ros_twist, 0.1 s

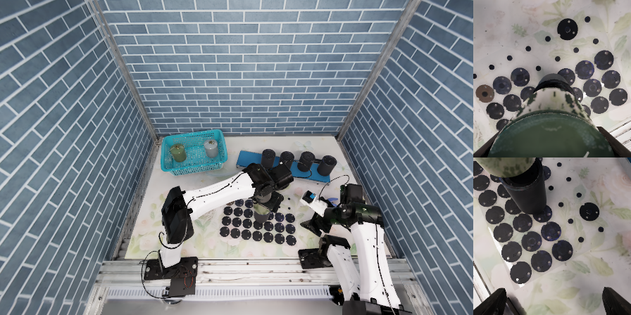R 128 -243 146, 37 47 -80, 79 -62 0, 86. L 190 -71 181, 24 -17 -96, -58 -81 0, 78. Camera -154 53 883, 63 -3 -78, -6 -100 -1

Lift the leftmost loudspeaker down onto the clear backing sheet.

right_twist: {linear: {x: -0.001, y: 0.005, z: -0.002}, angular: {x: 0.00, y: 0.00, z: 0.00}}
right_gripper: {position: 0.087}
left_twist: {linear: {x: 0.000, y: -0.004, z: -0.028}, angular: {x: 0.00, y: 0.00, z: 0.00}}
left_gripper: {position: 0.066}
